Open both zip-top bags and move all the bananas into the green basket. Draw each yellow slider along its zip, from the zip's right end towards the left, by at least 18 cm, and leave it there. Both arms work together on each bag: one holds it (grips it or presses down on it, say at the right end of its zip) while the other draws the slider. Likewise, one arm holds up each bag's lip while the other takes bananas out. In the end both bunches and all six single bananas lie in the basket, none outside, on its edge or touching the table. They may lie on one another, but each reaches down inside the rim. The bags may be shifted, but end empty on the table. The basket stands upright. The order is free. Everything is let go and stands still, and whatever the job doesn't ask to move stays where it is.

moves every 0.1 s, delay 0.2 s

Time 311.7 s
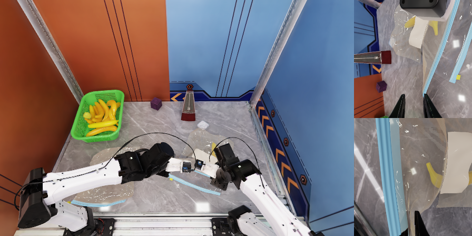C549 R539692329481593531539478590008 L497671339544570556489566426025

L514513477505508502500
L516517482506507502500
L518522486507507501500
L520530483508508502500
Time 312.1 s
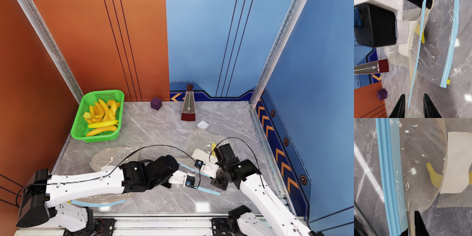C549 R539692329481593531539478590008 L502676331547570554479569430025

L516523486507507501500
L518521496509505498500
L521521504511503495500
L524529506512503494500
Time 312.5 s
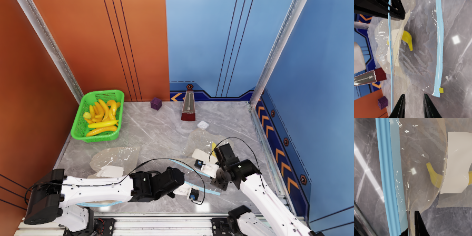C549 R539692329481593531539478590008 L506685326548569554470570436025

L520522503510503495500
L521516511510501492500
L525509519511499489500
L526514524512498488500
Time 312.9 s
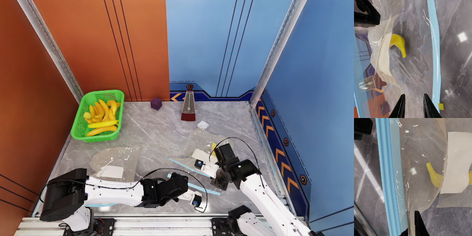C549 R539692329481593531539478590008 L511697328550565558468575443025

L519513520510498491500
L514508522509497491500
L513499523508496490500
L513498522507496490500
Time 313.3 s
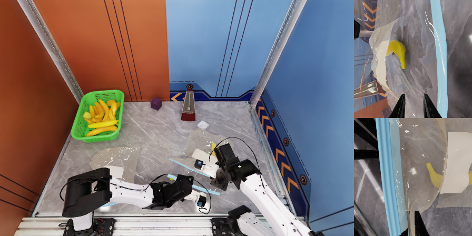C549 R539692329481593531539478590008 L517705332553557562471581449025

L511500520506496492500
L511497517505497492500
L511493515505497492500
L511490515505497492500
